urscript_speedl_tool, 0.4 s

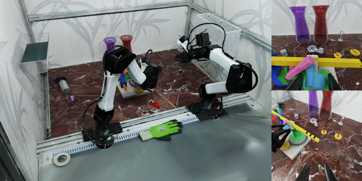R 249 640 1194, -72 46 51, 58 0 82, 25. L 25 729 1177, -35 16 92, 94 4 35, 41. Camera 861, 0 60 80, 100 0 0

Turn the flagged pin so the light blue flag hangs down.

speedl(in_tool([0.000, 0.000, 0.000, 0.00, 0.00, 0.00]), a=5) # right
rq_move(184) # right
speedl(in_tool([-0.007, 0.001, -0.002, -0.01, 0.02, 0.42]), a=5) # left
rq_move(143) # left
